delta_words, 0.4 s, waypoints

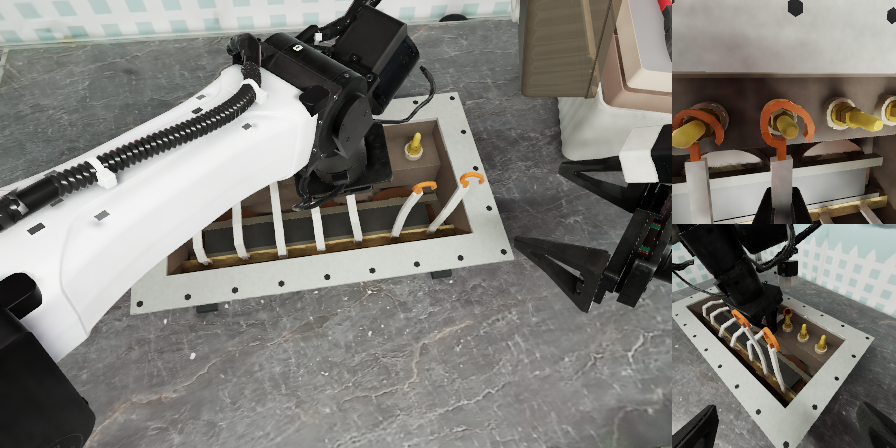R 204 357 185, -75 35 56, 60 1 80, 93. L 19 469 280, 13 95 28, 98 -17 13, 10. Camera 565, 1 91 42, 100 -1 0

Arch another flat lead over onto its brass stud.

R right 0 tipaway 0 L right 14 up 2 near 7 tipnear 2 cw 1 tipright 1 close 10
